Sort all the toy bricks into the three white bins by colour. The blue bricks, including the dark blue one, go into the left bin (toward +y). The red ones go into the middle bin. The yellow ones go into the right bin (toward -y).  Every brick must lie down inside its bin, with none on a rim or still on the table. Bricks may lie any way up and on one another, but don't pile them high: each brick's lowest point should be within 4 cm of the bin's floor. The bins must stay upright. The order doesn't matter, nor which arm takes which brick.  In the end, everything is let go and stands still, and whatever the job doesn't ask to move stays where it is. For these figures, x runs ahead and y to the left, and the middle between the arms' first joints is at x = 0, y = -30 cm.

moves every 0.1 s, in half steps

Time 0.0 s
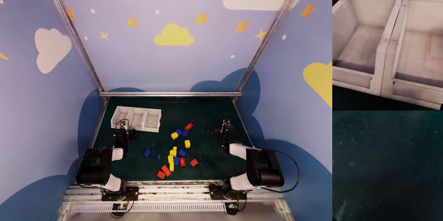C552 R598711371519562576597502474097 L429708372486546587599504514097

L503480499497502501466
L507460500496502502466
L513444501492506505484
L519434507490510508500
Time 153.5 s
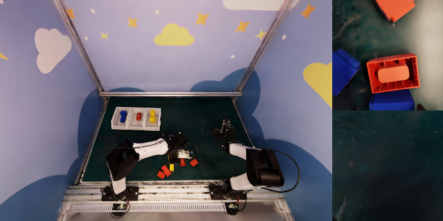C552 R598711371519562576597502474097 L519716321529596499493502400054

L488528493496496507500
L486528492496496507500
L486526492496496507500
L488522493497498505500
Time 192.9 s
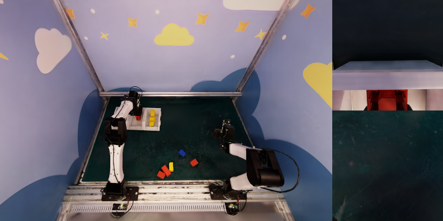C552 R598711371519562576597502474097 L443714410501595531600500495036

L499472490500500500508
L498448480
L505412458
L512376439
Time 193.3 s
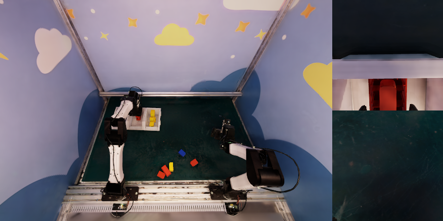C552 R598711371519562576597502474097 L443712407501596529600500496039

L520364427
L530376418
L537416407498498499500
L538454406493498500500
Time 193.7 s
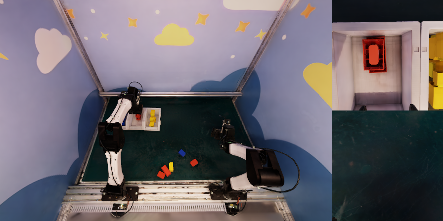C552 R598711371519562576597502474097 L449694398503594533600499495039

L538474406492496502500
L539476407494496501500
L540474409
L540472414
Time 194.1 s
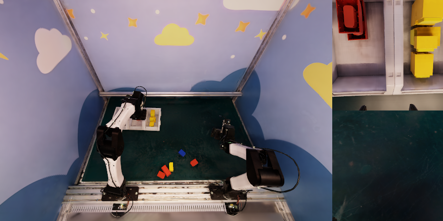C552 R598711371519562576597502474097 L457693384502596528600499494039

L539476418504494500500
L541482424504494500500
L541490427504494500500
L541494427504494500500
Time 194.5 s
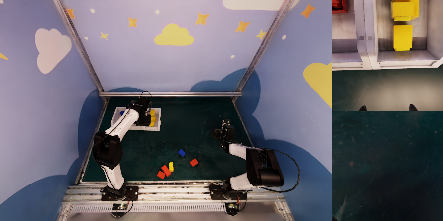C552 R598711371519562576597502474097 L465693372502596527600500494039

L539496426504494500500
L538498427504492500500
L538498427504492500500
L537502429504492500500
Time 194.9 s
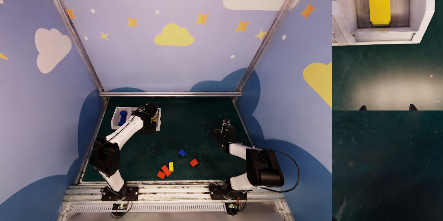C552 R598711371519562576597502474097 L474694360502596527600500494039

L536504428503492499500
L536504428503492499500
L534504427503490502500
L534506427503490502500
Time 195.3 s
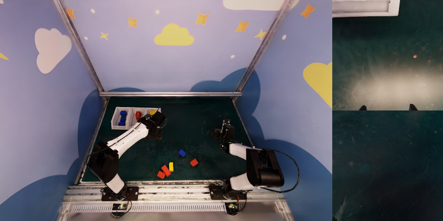C552 R598711371519562576597502474097 L483696349502596527600500493039

L534506427503490502500
L531508428502490501500
L528508428502490501500
L528508428502490501500
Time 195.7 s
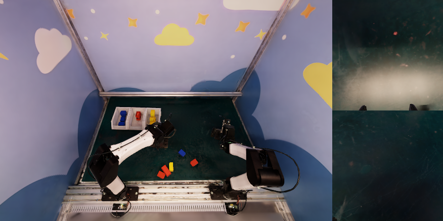C552 R598711371519562576597502474097 L492699338502597526600500493039

L527508427503490502500
L527508427503490502500
L526510429503488502500
L525510430501488503500
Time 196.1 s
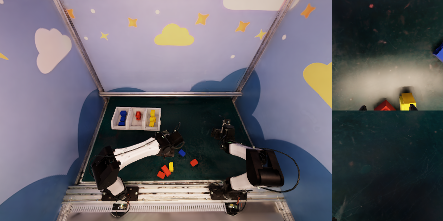C552 R598711371519562576597502474097 L501700326503596527600498493039

L505510454502488504500
L500512458500490507500
L501516461499490509500
L502518459499492509500
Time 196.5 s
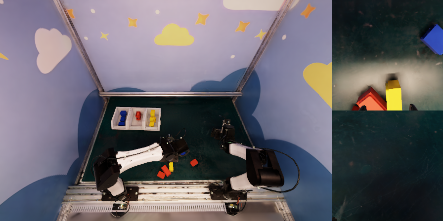C552 R598711371519562576597502474097 L506701319504596527600497496039

L496514469499494509500
L493508477502494508500
L491506480502494508500
L493508481501496510500
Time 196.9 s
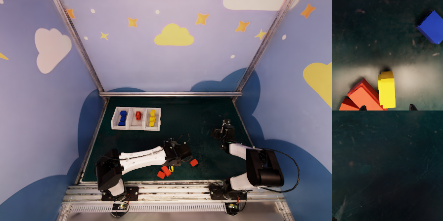C552 R598711371519562576597502474097 L508703315504596526600497497039

L494506480501496510500
L493504484502496508500
L491504485502496508500
L490504486502498508500
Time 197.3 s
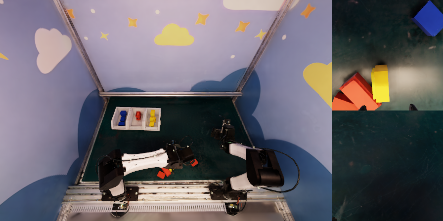C552 R598711371519562576597502474097 L510703312504596526600497498039

L490504486501498510500
L486502492501498510500
L483500497502498508500
L479500499502498508500
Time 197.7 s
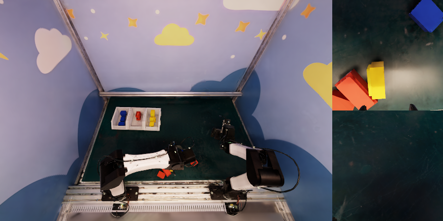C552 R598711371519562576597502474097 L511704310504597526600497498039

L478500498501498510500
L478502498501498510500
L478500501501498510500
L481500500502500508500
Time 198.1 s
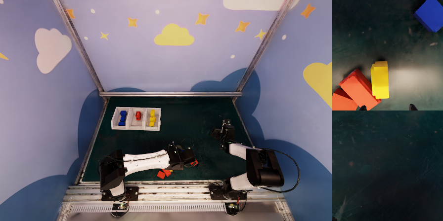C552 R598711371519562576597502474097 L510704310501597526600499499039

L488500500
L491500499
L491500499
L493500500
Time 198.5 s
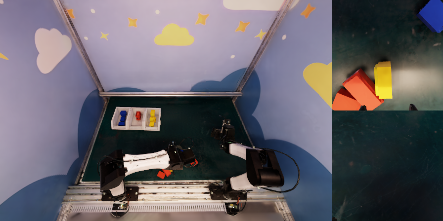C552 R598711371519562576597502474097 L509704310500596527600500499039

L496500500
hold
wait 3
L497520501500498500500
L497538505500494500500
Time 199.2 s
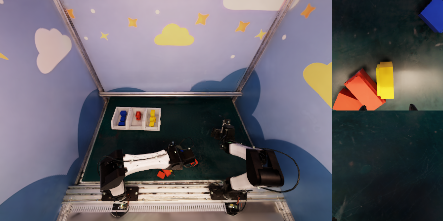C552 R598711371519562576597502474097 L509704310499596527600501499039

L496554507500494500500
L497560512500494500500
L503546511
L506540513
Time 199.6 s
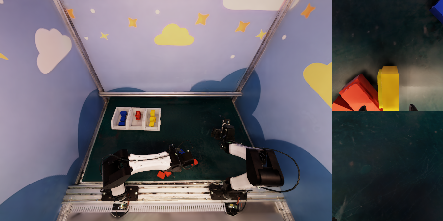C552 R598711371519562576597502474097 L508711310498596526600502500039

L505536515
L500534514
L499534513
L500530512
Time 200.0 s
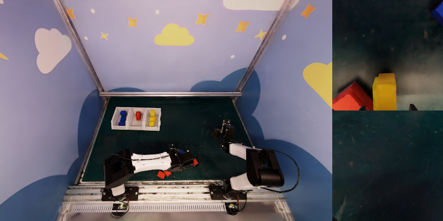C552 R598711371519562576597502474097 L509715312499596527600501501039

L498530511
L496524510
L495524508
L496526510
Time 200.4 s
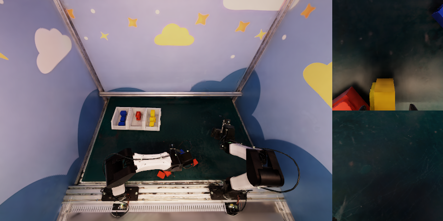C552 R598711371519562576597502474097 L509717312499596527600500501039

L495526508
L495524508
L494518506
L494514506
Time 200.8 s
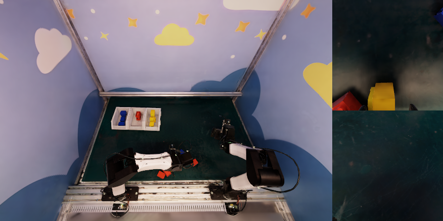C552 R598711371519562576597502474097 L509718313500596527600500501039

L492514505
L492514505
L492514505
L493512503
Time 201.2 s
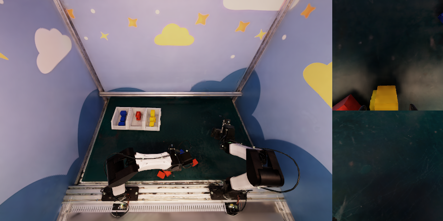C552 R598711371519562576597502474097 L508719313499596527600501502039

L497506501
hold
hold
hold
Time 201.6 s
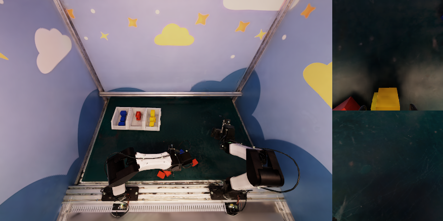C552 R598711371519562576597502474097 L508720314499596527600501501039

L500500500498500499460
L500500500500500500460
L501500498498500499478
L502500497498500499478
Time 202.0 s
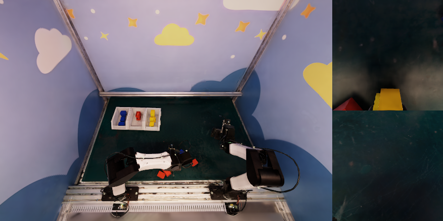C552 R598711371519562576597502474097 L508720314499596527600501501022

L501500498498500499478
L507472500
L512442500
L512402519
L510372537
L489378552
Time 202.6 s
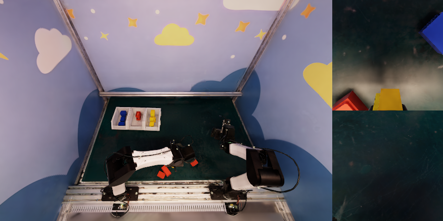C552 R598711371519562576597502474097 L511709318499596527600500502022

L468394558499504502490
L454422559498506503490
L454438559496508502490
L457444561498508499490
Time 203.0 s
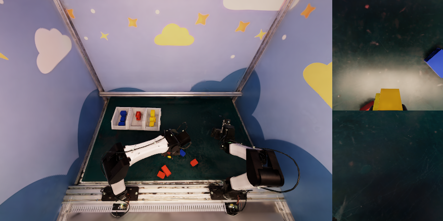C552 R598711371519562576597502474097 L504700330496597526600503504022

L462444564499510497490
L466446566500510496490
L468450567501510494490
L466456569501510494490
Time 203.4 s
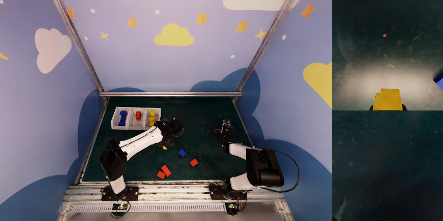C552 R598711371519562576597502474097 L497695341497597525600503503022

L466462569500510496490
L467466571500512496490
L469472572499512497490
L469480572499512497490
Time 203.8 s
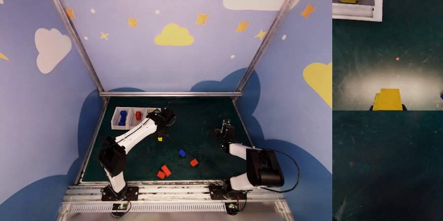C552 R598711371519562576597502474097 L490691354498597525600501502022

L469482572499510497490
L471486574499510497490
L469486575501510498490
L471492576501510498490
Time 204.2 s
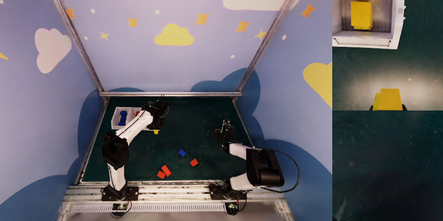C552 R598711371519562576597502474097 L483691366498597524600502501022

L471498576502510497490
L474506576502510497490
L476512577502508497490
L481522575503508495490
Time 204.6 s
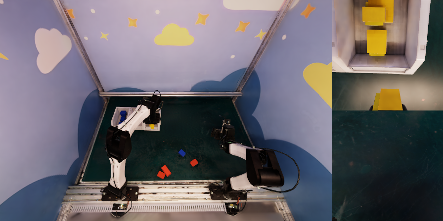C552 R598711371519562576597502474097 L476695377498597522600503499022

L484528575503508495490
L492534566506508494490
L500532561508508495490
L506526551509506494490
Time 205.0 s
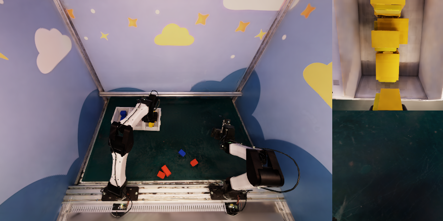C552 R598711371519562576597502474097 L472703385498598520600503497022

L510510541509504494490
L510504537511504493490
L511502535511502493490
L510504532511502493490
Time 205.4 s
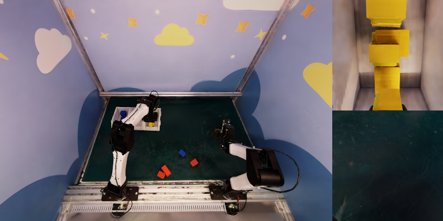C552 R598711371519562576597502474097 L472706388499598521600502496022

L509510527508502495490
L507514523505502496490
L506516520505502496490
L507514519505500496490
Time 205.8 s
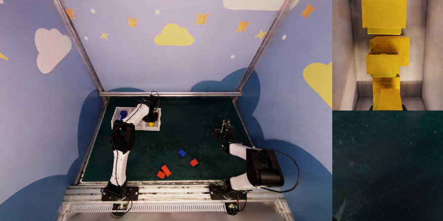C552 R598711371519562576597502474097 L472709390499598522600502495022

L506512518505500496490
L507508516505500496490
L506506513
L505504510
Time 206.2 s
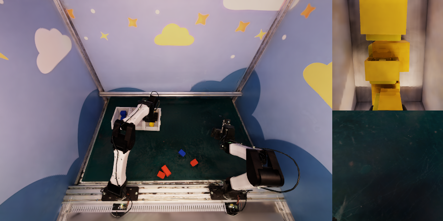C552 R598711371519562576597502474097 L473710391499597523600502495022

L504502509
L504502509
L505500508
L503500507
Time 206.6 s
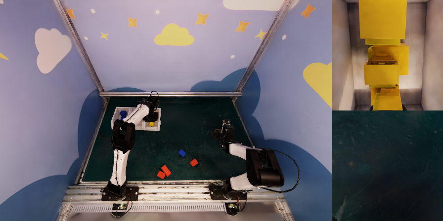C552 R598711371519562576597502474097 L473710392501597524600501495022

L502500504
hold
hold
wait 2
L500496500500500500514
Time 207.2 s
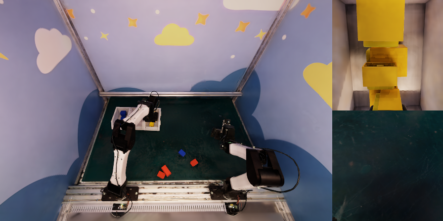C552 R598711371519562576597502474097 L473711392501597524600500495022

L500494500500500500509
L501468491500500500507
L501444484
L513416464500510500500
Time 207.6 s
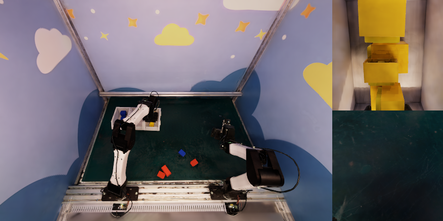C552 R598711371519562576597502474097 L473710391500598522600501495031

L528392447501520498500
L541390434503524499500
L553394427504526498500
L561416425504526498500
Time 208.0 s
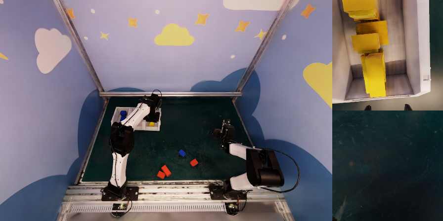C552 R598711371519562576597502474097 L478699383502598522599501485031

L559442421501526498500
L555464419500524500500
L553474420500524500500
L555476423501524498500
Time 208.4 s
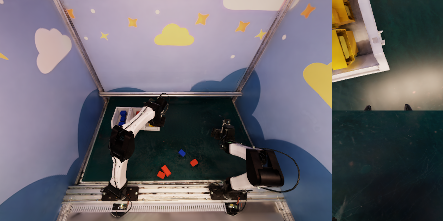C552 R598711371519562576597502474097 L487697372504598519596502472031

L558474430505524496500
L560476434506522494500
L562480435506522494500
L563482438506522494500
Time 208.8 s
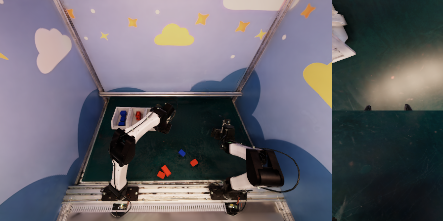C552 R598711371519562576597502474097 L497699361506598517591502460031

L563484438507522493500
L561484439507522493500
L563484438507522493500
L563482440508520491500
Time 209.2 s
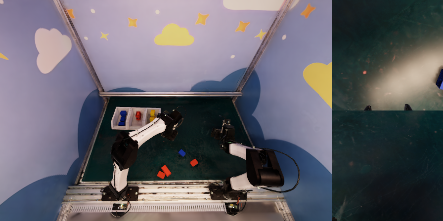C552 R598711371519562576597502474097 L507701351508598516585501448031

L563484438507520493500
L560484438507520493500
L561484439508520491500
L560488438505520492500
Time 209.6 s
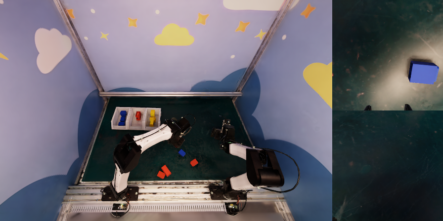C552 R598711371519562576597502474097 L517703342511598515578501437031

L560490438505518492500
L561490439505518492500
L561496439504518493500
L560502438504518493500
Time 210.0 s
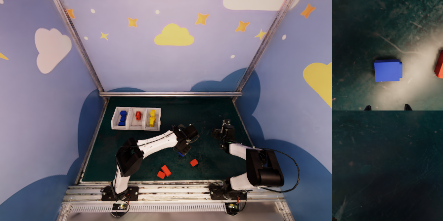C552 R598711371519562576597502474097 L526703332516597516569500428031

L560506438503518495500
L543506458502510497500
L539508463501510498500
L539504468502508497500
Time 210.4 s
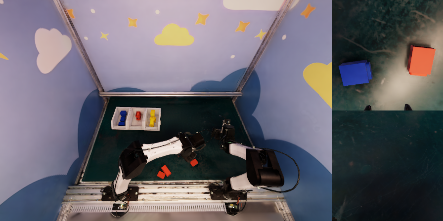C552 R598711371519562576597502474097 L533706323517598514562500421031

L542498470503508495500
L535492477504506493500
L534490479504506493500
L529490483503504495500
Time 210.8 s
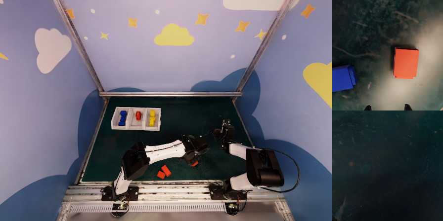C552 R598711371519562576597502474097 L537707320519597513558500419031

L529492483503504495500
L528492485503504495500
L527492484503504495500
L526490485503504495500
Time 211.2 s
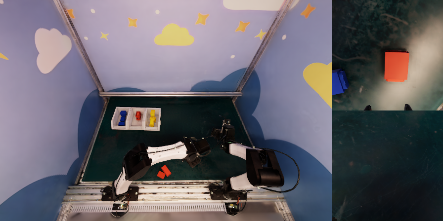C552 R598711371519562576597502474097 L539708317520597513556500417031

L525490487503504495500
L525490487503504495500
L520490491
L518488494
